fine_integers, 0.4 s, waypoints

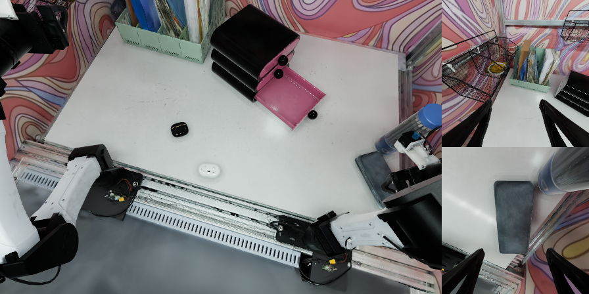R 193 -485 85, 12 8 -99, 53 -85 0, 94. L 198 362 387, 93 23 -27, 24 -97 0, 72. Camera -96 -66 696, 38 10 -92, 28 -96 0
19289,-48546,8519,-29724,-8491,-2121,9382,19822,36214,38682,-23795,-2951,-17980,7177

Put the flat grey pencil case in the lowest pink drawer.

18243,-49072,1570,-30184,-8481,-413,9506,19816,36223,38684,-23801,-2978,-17959,7172
